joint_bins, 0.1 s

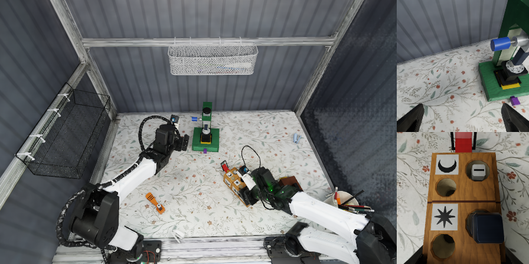R joints 34 62 24 -17 1 0, 220 -155 55, 48 32 -82, 56 -83 1, 70. L joints -24 86 57 1 -14 1, 428 153 198, 87 -14 -48, -23 -96 -13, 92. Camera -122 54 880, 63 -1 -77, -2 -100 -1

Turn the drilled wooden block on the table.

125 137 134 129 117 114 79 128 128 128 128 128 128 255
